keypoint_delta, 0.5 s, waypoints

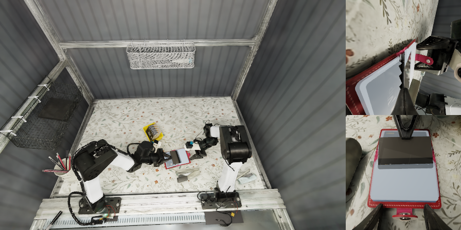R 94 872 394, -71 68 -19, -25 1 97, 54. L -28 854 365, 87 44 20, 42 -90 14, 1. Camera 886, -1 78 63, 100 1 0

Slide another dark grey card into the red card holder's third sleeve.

R495515499492491494490490503 L501503502498507497502499499
